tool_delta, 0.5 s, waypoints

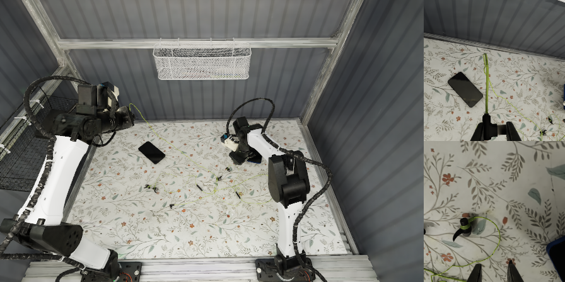R 107 816 551, -14 98 15, 70 0 71, 23. L -292 513 531, 14 63 77, 96 -28 5, 19. Camera 882, -1 77 64, 100 1 0

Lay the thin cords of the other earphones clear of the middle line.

R438330488499514506501 L500500500500500500497
